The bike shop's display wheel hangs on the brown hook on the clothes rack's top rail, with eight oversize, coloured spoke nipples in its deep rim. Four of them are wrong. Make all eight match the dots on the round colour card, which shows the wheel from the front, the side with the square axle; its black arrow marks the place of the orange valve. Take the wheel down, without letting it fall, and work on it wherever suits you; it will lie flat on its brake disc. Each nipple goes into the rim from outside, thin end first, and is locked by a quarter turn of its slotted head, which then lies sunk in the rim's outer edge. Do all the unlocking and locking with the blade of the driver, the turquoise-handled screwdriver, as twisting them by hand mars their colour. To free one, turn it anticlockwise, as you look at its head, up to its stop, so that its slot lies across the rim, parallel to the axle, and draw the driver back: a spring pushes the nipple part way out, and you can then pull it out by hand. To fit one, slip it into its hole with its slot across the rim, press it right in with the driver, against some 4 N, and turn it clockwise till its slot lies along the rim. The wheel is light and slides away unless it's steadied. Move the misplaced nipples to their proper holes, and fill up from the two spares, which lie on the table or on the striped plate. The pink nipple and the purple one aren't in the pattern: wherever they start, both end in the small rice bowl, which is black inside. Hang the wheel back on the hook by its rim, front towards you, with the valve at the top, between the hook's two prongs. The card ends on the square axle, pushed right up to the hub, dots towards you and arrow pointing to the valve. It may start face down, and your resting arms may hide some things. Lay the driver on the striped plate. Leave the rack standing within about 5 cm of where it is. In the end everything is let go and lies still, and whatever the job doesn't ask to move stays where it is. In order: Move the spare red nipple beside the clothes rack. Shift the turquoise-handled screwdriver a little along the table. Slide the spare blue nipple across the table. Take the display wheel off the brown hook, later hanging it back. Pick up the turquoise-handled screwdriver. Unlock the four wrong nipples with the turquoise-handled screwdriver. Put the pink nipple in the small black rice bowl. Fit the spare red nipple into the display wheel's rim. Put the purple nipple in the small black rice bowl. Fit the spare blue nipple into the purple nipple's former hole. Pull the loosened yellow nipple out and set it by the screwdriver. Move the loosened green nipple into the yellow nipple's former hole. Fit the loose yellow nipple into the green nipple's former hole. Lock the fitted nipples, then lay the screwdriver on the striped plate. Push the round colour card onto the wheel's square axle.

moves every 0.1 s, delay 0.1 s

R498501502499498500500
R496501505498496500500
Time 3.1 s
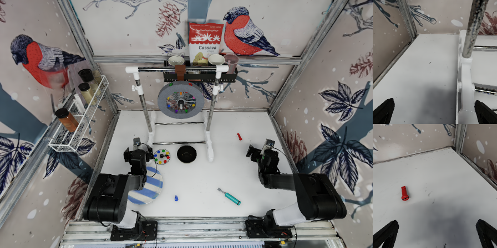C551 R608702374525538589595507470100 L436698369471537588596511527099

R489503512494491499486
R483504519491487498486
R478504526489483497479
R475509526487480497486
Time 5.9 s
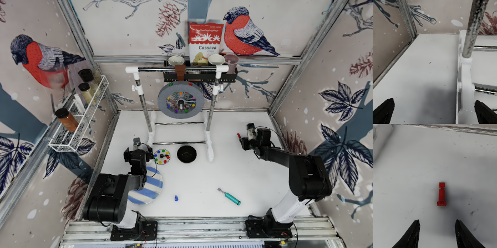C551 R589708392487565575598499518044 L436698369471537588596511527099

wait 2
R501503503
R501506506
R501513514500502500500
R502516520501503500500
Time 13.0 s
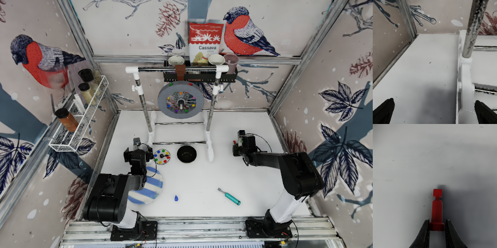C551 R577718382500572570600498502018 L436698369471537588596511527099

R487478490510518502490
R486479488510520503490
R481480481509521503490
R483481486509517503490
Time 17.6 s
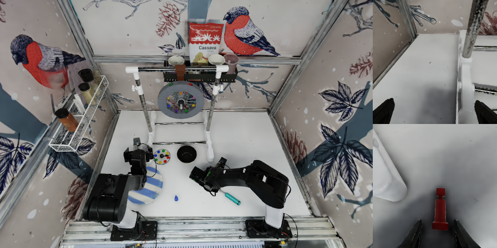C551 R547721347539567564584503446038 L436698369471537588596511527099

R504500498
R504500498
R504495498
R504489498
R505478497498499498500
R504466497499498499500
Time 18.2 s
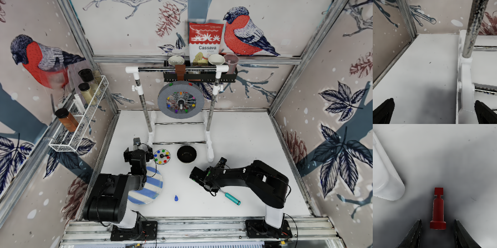C551 R548721346540568561584499446039 L436698369471537588596511527099

R504464495498492499500
R504468492496486499500
R508480487492481497500
R511490482489478495500
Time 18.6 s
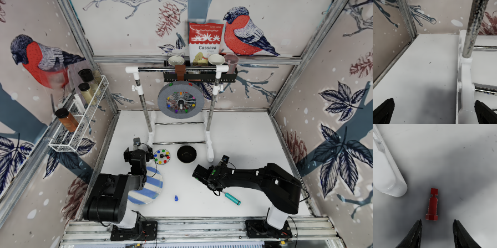C551 R550713342534572560589497454039 L436698369471537588596511527099

R508495483489476496500
R505495484489475497500
R504494485489474498500
R504494486489474498500
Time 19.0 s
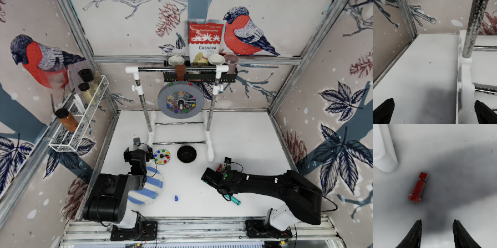C551 R554714334524580555597487478039 L436698369471537588596511527099

R504495485489474498500
R505496485489474498500
R506496484489474498500
R507497483489474498500
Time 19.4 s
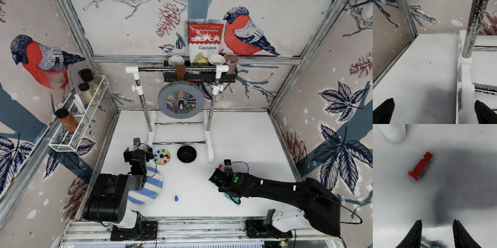C551 R555713327512587548599484504039 L436698369471537588596511527099

R509497482488474497500
R509498481488474497500
R510498480488474497500
R510498479488473497500
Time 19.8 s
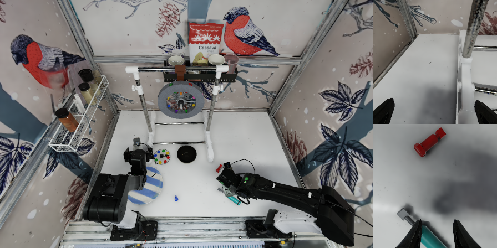C551 R558713320504593536594484530039 L436698369471537588596511527099

R510498479487473497500
R510499479487473497500
R511500478487473497500
R510499479488474497500
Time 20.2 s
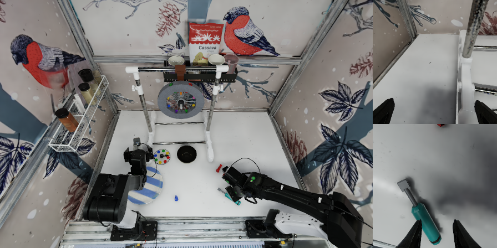C551 R561713313499598522584488553039 L436698369471537588596511527099

R508499485492480498500
R507499488493483499500
R506498491495485499500
R505498492496487500500
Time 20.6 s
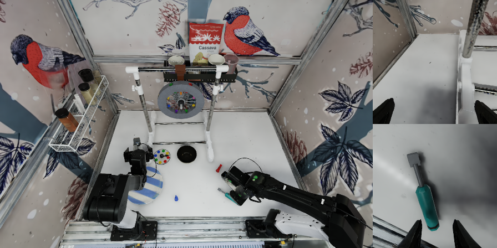C551 R564714308499599512573492568039 L436698369471537588596511527099

R505497492496487500500
R504497495498490500500
R504497496498491500505
R504498496498491500505
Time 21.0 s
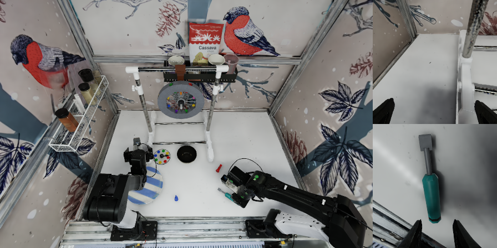C551 R565714305500600506565496576041 L436698369471537588596511527099

R503498497498492501500
R502497499499494501500
R501497501500496501500
R500497502501497501500
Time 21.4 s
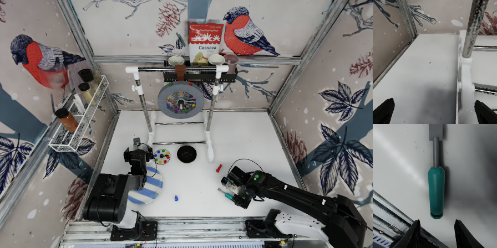C551 R566714303500600502560498580043 L436698369471537588596511527099

R500497504
R499497505503499501500
R499497505503500501500
R499497505503500501500
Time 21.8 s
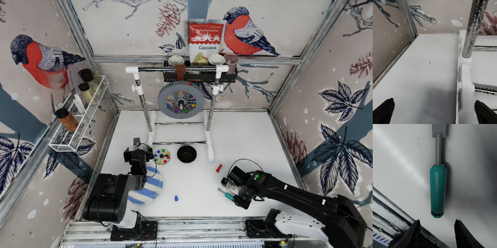C551 R566714303500600502559499581043 L436698369471537588596511527099

R499498505
R499498504
R499499503
R499499503
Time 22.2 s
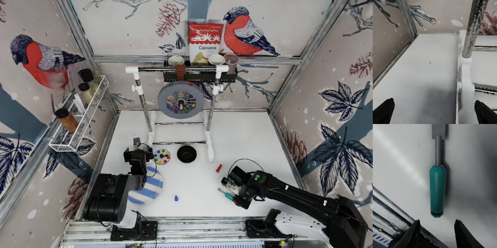C551 R566713303499600503559498581043 L436698369471537588596511527099

R499499503
R499500503
R498499502
R499500502
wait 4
R497502501
R496504502
R490510506500502500500
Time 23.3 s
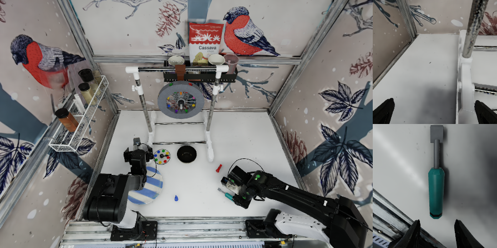C551 R566713304498600504559498581043 L436698369471537588596511527099

R487515508499504500500
R488513507499504500500
R488512506500504501496
R488511505501504501500
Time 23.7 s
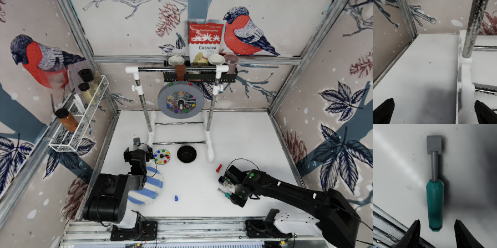C551 R563717306499600503561498579042 L436698369471537588596511527099

R489512505500503501500
R492511503
R495510502
R497510500
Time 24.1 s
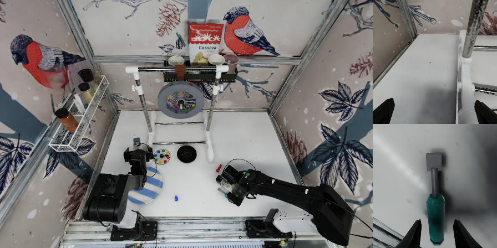C551 R560720308498600504562498578040 L436698369471537588596511527099

R499512498
R501512496
R503513495498502498500
R503514494498502498500
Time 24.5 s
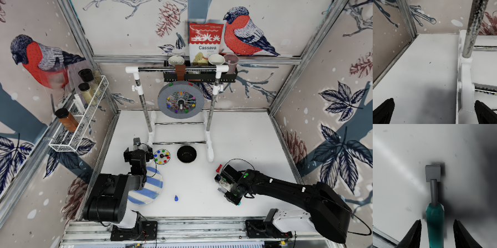C551 R559721309497600505563498578040 L436698369471537588596511527099

R504512493498502498500
R504510493498501498500
R504507494498501498500
R505507494498501498500
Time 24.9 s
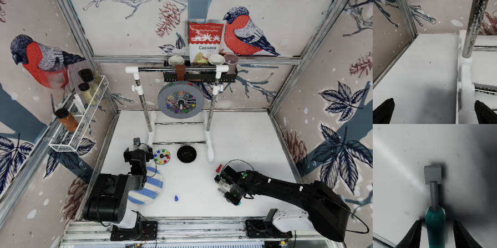C551 R559723309497600505563498578040 L436698369471537588596511527099

R505507493497501498500
R505507493497501498500
R505506494498501498500
R503504495
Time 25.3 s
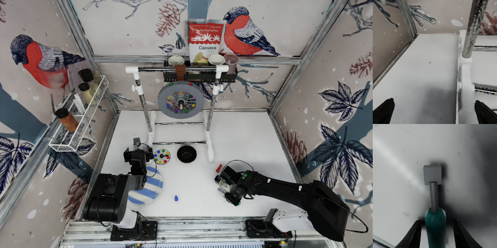C551 R559723309497600505563498577040 L436698369471537588596511527099

R503503496
R503503496
R503503496
R503503496
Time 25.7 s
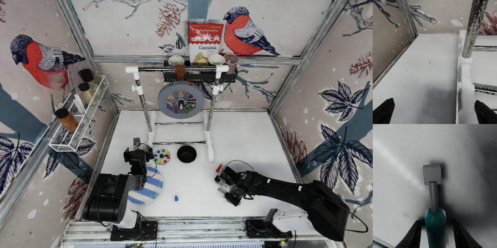C551 R559723309498600506564497577040 L436698369471537588596511527099

R503503496
R503503496
R503503496
R503503496
R503503496
R503503496498499499460
R503503496498499499460
R503503496498499499480
R504503496498499499480
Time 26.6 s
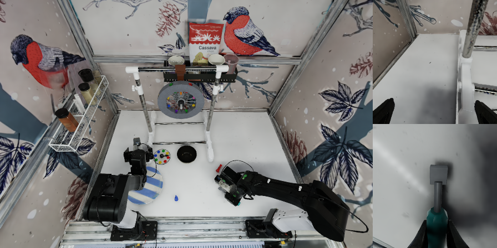C551 R559723309498600506564497577021 L436698369471537588596511527099

R504503495498499499480
R504503495
R504503496
R504503495
R504503495
R504503495
R504503495
R504503495
R504503495
R504503495
R504503495
R504503495
R504503495
R504503495
R504498495
R504492495
R504480495497501499490
R505469495497502499490
R501468499499509500490
R499472502501516502490
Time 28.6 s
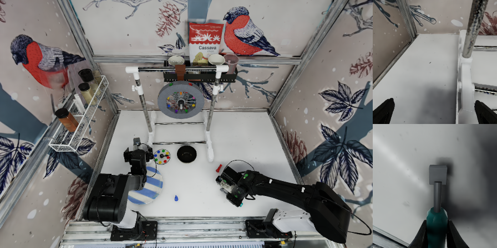C551 R561719308500600504565497576021 L436698369471537588596511527099

R502482501500522501490
R504488500500526501490
R502490502501529502490
R501490504502530502490
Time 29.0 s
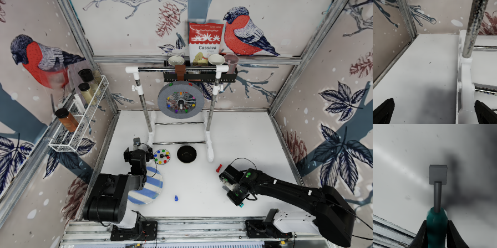C551 R562717307502600503580497560021 L436698369471537588596511527099

R502491504501531502490
R503492504501531502490
R503493503501531502490
R503493503502531502490
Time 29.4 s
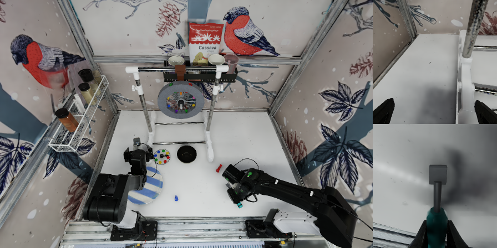C551 R563716308502600503594497535021 L436698369471537588596511527099

R504494502501531501490
R504494502501532501490
R504495502501532501490
R505495502501532501490
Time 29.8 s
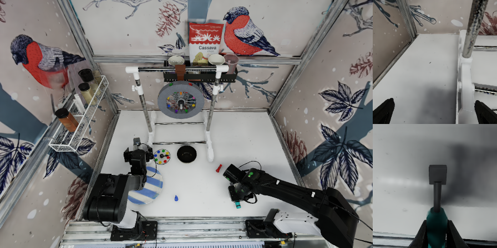C551 R564716308503600502600497506021 L436698369471537588596511527099

R506495502501531501490
R505494502502531501490
R505494502502531501490
R505494502501532501490
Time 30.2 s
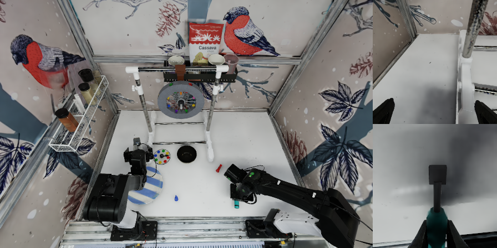C551 R565717308503600502597498477021 L436698369471537588596511527099

R506494503501532500490
R506495502501532500490
R506495502501531500490
R507495502501531500490
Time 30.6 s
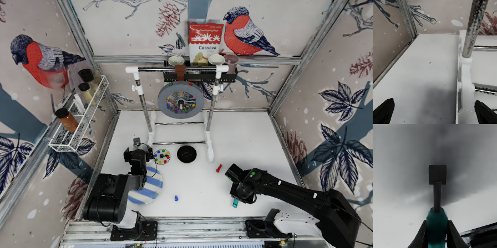C551 R567717308503600501586497450021 L436698369471537588596511527099

R507495502502531500490
R507494502502531500490
R507494502501531500490
R507495502501532500490
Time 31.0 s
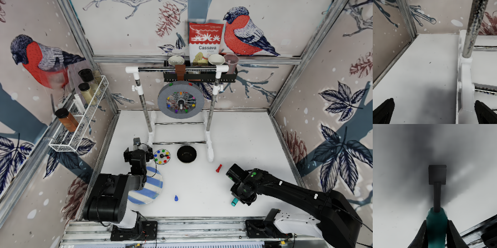C551 R568717309503600500568498427021 L436698369471537588596511527099

R507495502501532500490
R507495501501531499490
R507496501501529499490
R507497501501527499490
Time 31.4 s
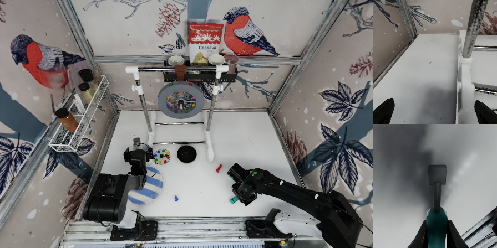C551 R569717309503600499545498411021 L436698369471537588596511527099

R507502501501521499490
R505506502501515500490
R503505503502509500490
R500505505502505500490
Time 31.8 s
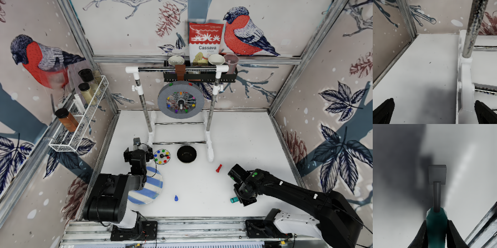C551 R572719308504600497529496404021 L436698369471537588596511527099

R499504506502503501490
R499505505
R500505505
R499505505
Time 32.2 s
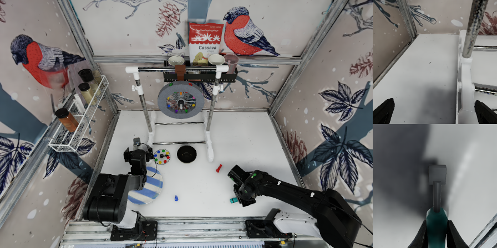C551 R571722308504600497527496404021 L436698369471537588596511527099

R499505505
R499502505
R499500505
R499500505
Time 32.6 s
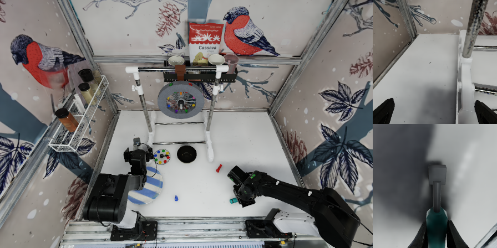C551 R571723308504600497527496404021 L436698369471537588596511527099

R499500505
R499500505
R499500505
R499500505
R500500504
R500500504
R500500504
R500500504
R500500504
R500500504
R500500504
R500500504
R500500504
R500500504
R500500504502500499520
R500500504502500499520
R500500504502500499517
R502500500
R502500499
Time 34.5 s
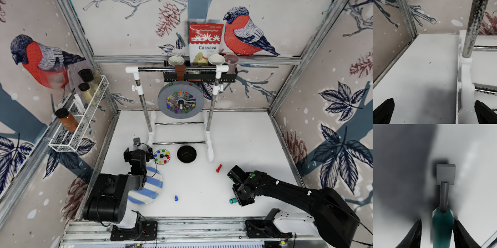C551 R571723309503600499527499404039 L436698369471537588596511527099

R502500499
R502495499
R502491499
R502479499
R502467499
R492461500499498501500
R484461499497496503500
R473473496494493504500
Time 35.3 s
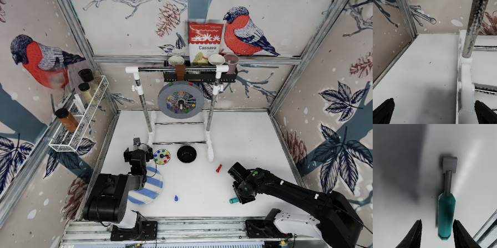C551 R568715312500600501527501404039 L436698369471537588596511527099

R465482493492490505500
R462488493492490505500
R459489495492490507500
R455488497493490509500
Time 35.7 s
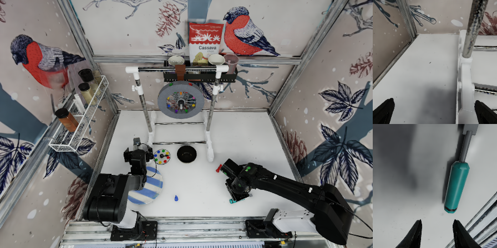C551 R557712311497600495537496407039 L436698369471537588596511527099

R453488498493489510500
R450488499494488511500
R449488500494487512500
R448488500495487512500
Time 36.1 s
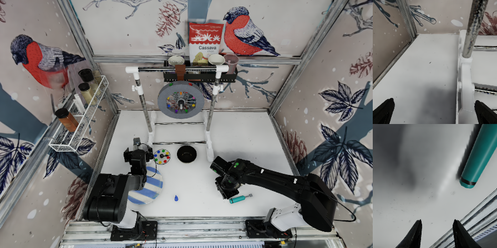C551 R543711311490599487546493411039 L436698369471537588596511527099

R448488500495487512500
R448487499494487512500
R448487499494487512500
R448487498494486512500
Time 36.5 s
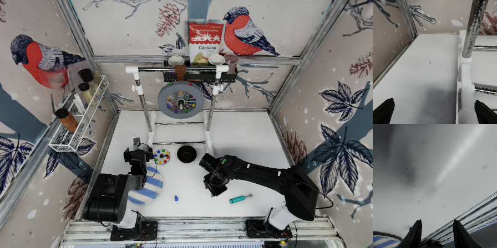C551 R528710313483597481555494417039 L436698369471537588596511527099

R448487497494486512500
R449487496494486511500
R452487496494486511500
R458487494494487510500
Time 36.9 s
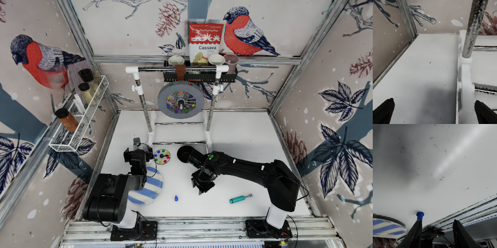C551 R511709315475594475565497424039 L436698369471537588596511527099

R466488493494488508500
R473489491494490506500
R478490491494491505500
R486490491495493503500
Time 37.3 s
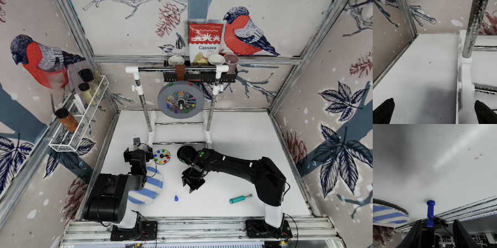C551 R502709315471591470571499429039 L436698369471537588596511527099

R488490491496494503505
R489490491496494503505
R488491491497494503500
R487492492497494503500
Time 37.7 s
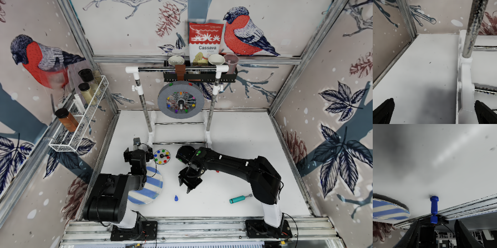C551 R498708315470590467573499431043 L436698369471537588596511527099

R488492492497494503500
R488491492496494503500
R490491492497495502500
R493491491497496502500
